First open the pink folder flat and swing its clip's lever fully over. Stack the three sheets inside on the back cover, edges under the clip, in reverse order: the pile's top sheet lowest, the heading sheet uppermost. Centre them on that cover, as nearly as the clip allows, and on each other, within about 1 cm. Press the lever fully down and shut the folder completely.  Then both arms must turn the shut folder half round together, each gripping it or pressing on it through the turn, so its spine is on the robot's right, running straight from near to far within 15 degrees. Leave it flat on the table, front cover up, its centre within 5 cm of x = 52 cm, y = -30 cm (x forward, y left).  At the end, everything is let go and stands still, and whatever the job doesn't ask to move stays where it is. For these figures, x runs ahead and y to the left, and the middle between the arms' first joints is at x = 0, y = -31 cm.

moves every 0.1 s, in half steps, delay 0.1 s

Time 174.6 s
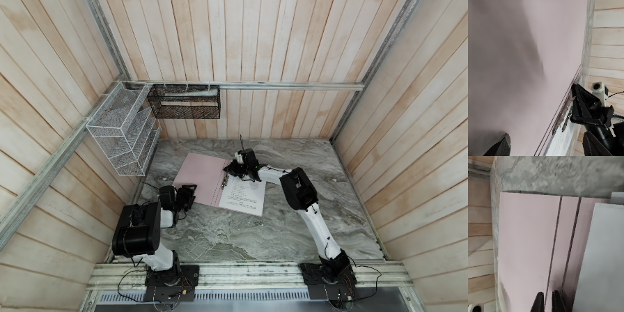C550 R485716409419548534551586499006 L450706372538546580520411541062

R497484504501500504495 L499514492494500501500
R495484503501500504504 L487486492496502499500
R495484503 L477462490496506497500
R495484503 L479462490498506498500
R497484504 L496464497502510498500
R496484501 L504462487511514496500
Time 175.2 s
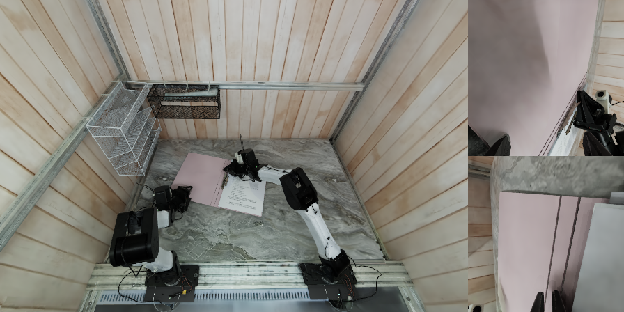C550 R485716409419548535551586498006 L445706370534552578519415549062

R494484501 L497460469515514494500
R496484501 L499460471517514493500
R496484501 L503460470519516493500
R498488500 L507450481525520494500
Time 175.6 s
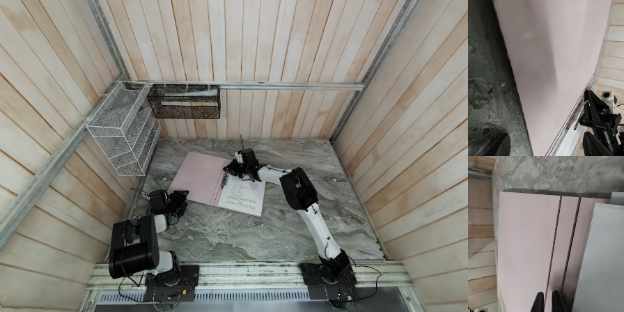C550 R485715409419547535549587498006 L441708364533555577518416552063

R498492498 L506450479525518494500
R498494498 L511448486525518496500
R498494498 L516456499527520494500
R498496498 L519462507529518495500
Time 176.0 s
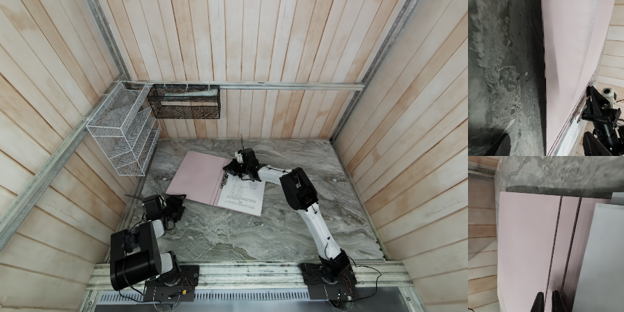C550 R485714409418546535548587498006 L439708359534554577516416551063

L520466514529518495500
R502498498 L518472513529516495500
R502496498496500497500 L516478511525514494500
R502496498 L515484509523512496500
